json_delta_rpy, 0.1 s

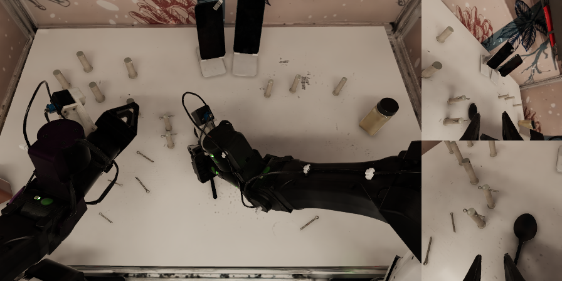R 302 67 74, 59 54 -60, 57 -80 -17, 26. L 324 193 191, 90 -32 -30, 7 -59 81, 25. Camera 9 30 700, 44 1 -90, 1 -100 -1

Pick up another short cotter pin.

{"right": {"position": {"x": -2.7, "y": -21.3, "z": -0.3}, "rotation": {"roll": -0.3, "pitch": 5.1, "yaw": -5.9}}}
